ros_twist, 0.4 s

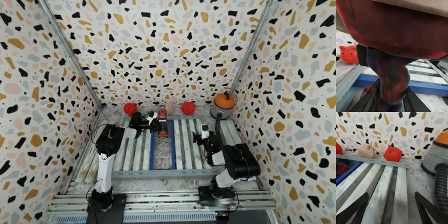R 355 -285 103, 96 11 -26, 12 -99 3, 94. L 413 -29 136, -6 -100 -3, -98 5 18, 41. Camera -144 -22 891, 67 -5 -74, -9 -100 -1

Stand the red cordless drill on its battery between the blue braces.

right_twist: {linear: {x: 0.000, y: 0.000, z: 0.000}, angular: {x: 0.00, y: 0.00, z: 0.00}}
right_gripper: {position: 0.094}
left_twist: {linear: {x: -0.001, y: 0.001, z: -0.047}, angular: {x: 0.02, y: 0.04, z: 0.00}}
left_gripper: {position: 0.000}
